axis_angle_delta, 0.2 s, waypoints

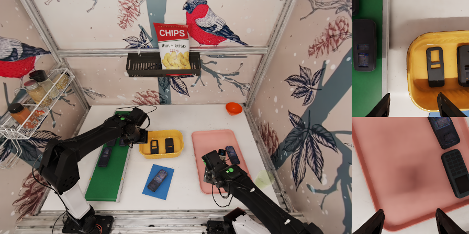R 200 -254 91, 44 -12 -89, -21 -98 4, 66. L 363 138 124, 35 1 -94, 8 -100 2, 61. Camera -131 -86 847, 68 4 -74, 4 -100 -1

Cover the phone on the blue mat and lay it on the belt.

right position: 0.4 -4.4 -0.4; rotation: 0.11 -0.16 0.98 9.2; gripper: 6.6
left position: 1.3 -4.2 -0.5; rotation: 0.67 -0.70 0.24 2.4; gripper: 6.2
